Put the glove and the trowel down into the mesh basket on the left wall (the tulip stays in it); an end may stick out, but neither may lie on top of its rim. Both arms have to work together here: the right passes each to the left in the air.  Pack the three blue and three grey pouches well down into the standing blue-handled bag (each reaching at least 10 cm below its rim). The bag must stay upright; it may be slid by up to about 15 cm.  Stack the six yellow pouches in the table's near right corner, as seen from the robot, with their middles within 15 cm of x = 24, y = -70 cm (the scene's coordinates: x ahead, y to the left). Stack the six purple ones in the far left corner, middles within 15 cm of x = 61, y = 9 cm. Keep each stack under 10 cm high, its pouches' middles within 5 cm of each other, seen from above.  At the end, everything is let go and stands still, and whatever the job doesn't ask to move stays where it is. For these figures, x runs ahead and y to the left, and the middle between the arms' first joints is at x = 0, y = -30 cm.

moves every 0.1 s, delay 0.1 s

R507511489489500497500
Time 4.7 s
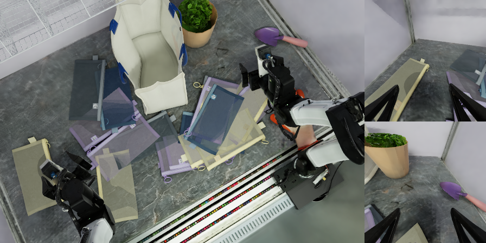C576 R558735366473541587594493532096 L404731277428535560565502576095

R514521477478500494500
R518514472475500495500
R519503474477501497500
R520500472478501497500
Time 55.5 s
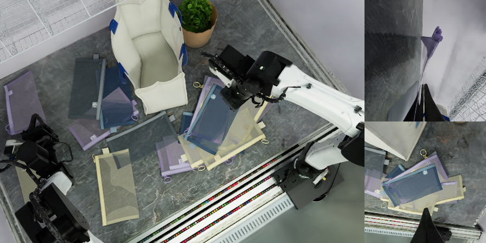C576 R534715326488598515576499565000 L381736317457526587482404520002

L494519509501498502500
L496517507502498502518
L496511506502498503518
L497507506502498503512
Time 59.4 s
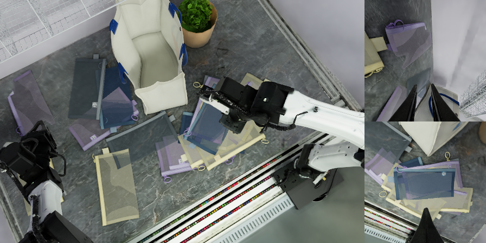C576 R528720312476595518545495589000 L391732307480551583488414550026

R429525497513461499500 L540512475494535491505
R425522500513461500500 L540507476496535492505
R423520502512460503500 L542507475497534492505
R424523503510459503500 L545509473496534491500
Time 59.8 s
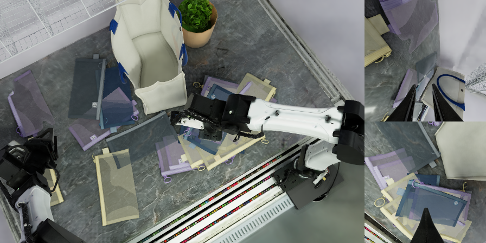C576 R509730308473595516507486599000 L399732302508555583502417555031

R431532506509461501500 L548510472497533490500
R437540507507462500500 L550511470497533489500
R457539505504474500500 L552514468497532488500
R474536503502486501500 L554516467497532488500
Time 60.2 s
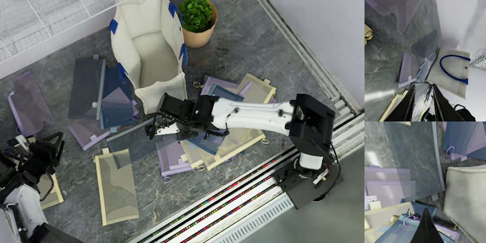C576 R491741310469594512472479594000 L409729297532555577520417551033

R487526501501494501500 L556515466497532488505
R492522500 L556512466498532488505
R498524499 L557512467498533488500
R501527498 L557513468499534487500
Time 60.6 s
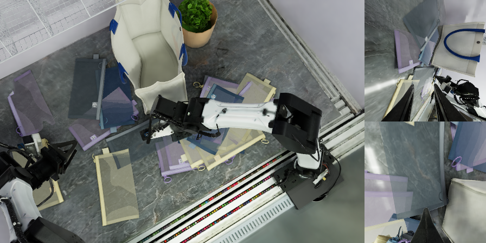C576 R486746311466593512466476591000 L419730291553556564536417542038

R505526497498499497500 L553517475501533488500
R508525496498499496500 L546520480503531490500
R507520497498499497500 L533515484501521490500
R504517497498499497500 L523509485498512491500
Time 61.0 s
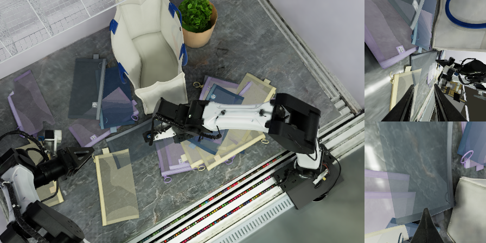C576 R488751310467594511465477591000 L430734287571552547547415524038

R500513498 L516504486495505490500
R499511498 L514504488493502490500
R500511498 L513504489492501490500
R499511498 L512504489492501489500
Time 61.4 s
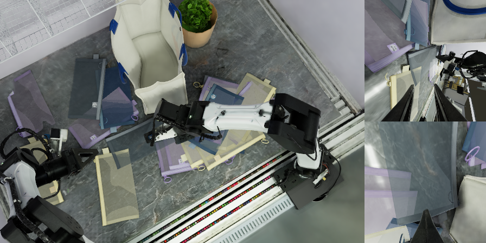C576 R489752310468594511465477591000 L432735286574551544549415517038

R500510498 L511504490492500490500
R500510498 L509503492493500491500
R501509498 L507499495495499494500
R502508498 L504497497497499496500
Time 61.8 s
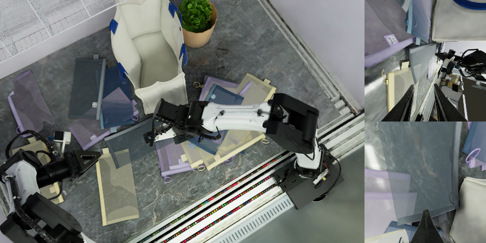C576 R488752310467594511465477591000 L434736284578549540544413521038

R504508497 L502498498
R505508497 L502498500
R505508497 L501499500
R506507498
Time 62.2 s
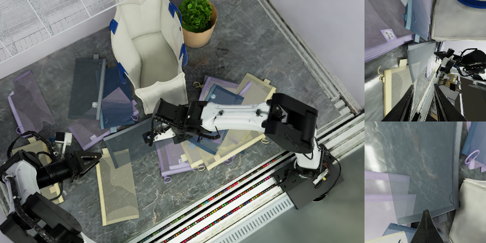C576 R487752310467594511464477591000 L435736283579548539542412523038

R505507498
R506507497
R506507497
R506507497 L502510506501500501500
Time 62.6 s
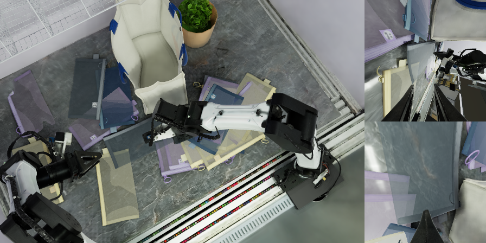C576 R487752310467594511464477591000 L435736284579547540541412523038

R506507497 L503519513502499502500
R506508497 L507526516502500503500
R506507498 L510530516502501502500
R506507498 L506530512502501502500
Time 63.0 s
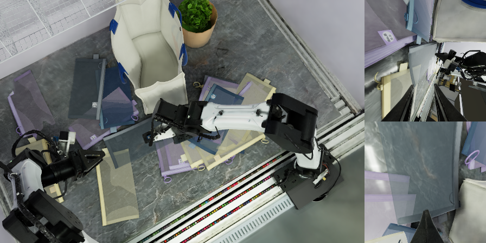C576 R487752310467594511464477591000 L437740285579547539541412523038

R506507497 L501529508502501502500
R506507497 L498527504
R506507497 L499526501501500501500
R506507498 L499518501
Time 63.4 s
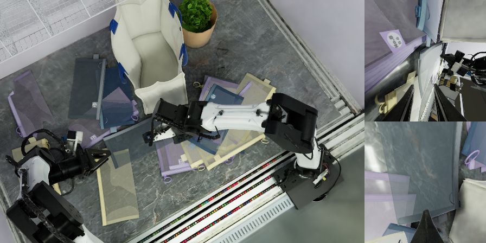C576 R487752310467594511464477591000 L439747287580547539541412523038

R506507498 L498514501
R506507497 L500515504500501504500
R506507497 L503515507500500504500
R506507497 L507515509500500504500
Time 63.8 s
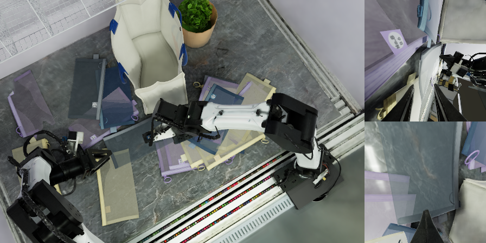C576 R487752310467594511464477591000 L440748288580544541537410523038

R506507498 L510515509500501506500
R506507498 L511515507499503507500
R506507498 L511514506499503509500
R506508497 L512503504500504508500
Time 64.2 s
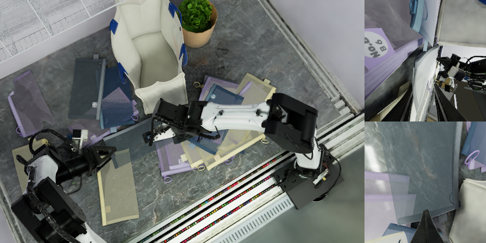C576 R487752310467594510464477591000 L444748290581540543532408524038

R506507497 L514493502500505507500
R506507497 L511485501504504499495
R506507497 L508477501507502490495
R506507498 L501480503510501488492
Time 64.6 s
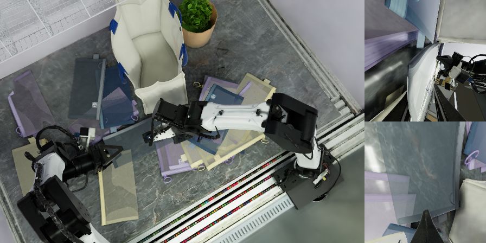C576 R487752310466594510464477591000 L450747290583539539532408523035

R507507498499500497500 L496486507512501488492
R507508498499500497500 L495494505510500492492
R507508497499500497500 L495495502507499496492
R507507497499500497500 L497494501505499499492
